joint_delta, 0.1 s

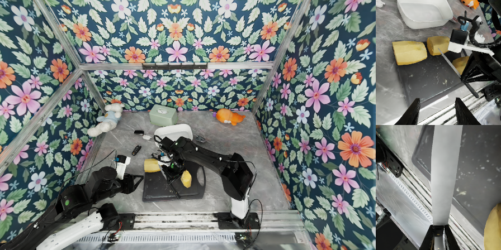R joints 53 106 89 -70 -30 12, 149 28 132, -38 33 -86, 56 -66 -50, 13. L joints -50 30 45 -55 -5 -40, 141 165 210, 55 -52 -65, -28 -85 44, 46. Camera -112 -63 889, 63 0 -78, -1 -100 -1

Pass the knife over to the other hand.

R454434439584412602493 L249549486526209214499
